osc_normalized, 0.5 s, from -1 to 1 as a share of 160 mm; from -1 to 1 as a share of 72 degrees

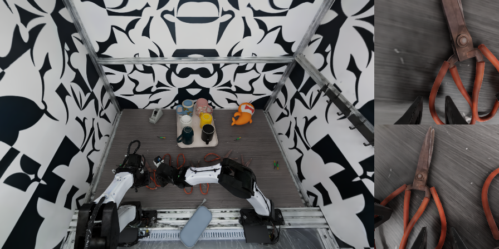R 214 204 25, 39 53 -75, 68 -72 -15, 28. L 179 289 19, 20 -10 -98, 22 -97 14, 29. Camera -126 69 901, 63 -2 -78, -1 -100 1

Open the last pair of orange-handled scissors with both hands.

[-0.007, 0.004, 0.003, 0.003, 0.000, 0.006, 0.37, -0.004, 0.001, 0.001, 0.000, 0.000, 0.000, 0.39]
